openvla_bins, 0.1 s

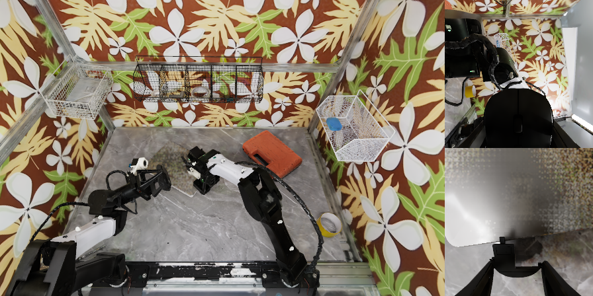R -75 183 954, -11 58 81, 65 -57 50, 52. L -199 95 702, 90 -44 7, -19 -53 -83, 57. Camera 882, 1 -63 -78

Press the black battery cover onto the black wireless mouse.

129 128 128 127 129 129 131 128 128 128 128 128 128 82
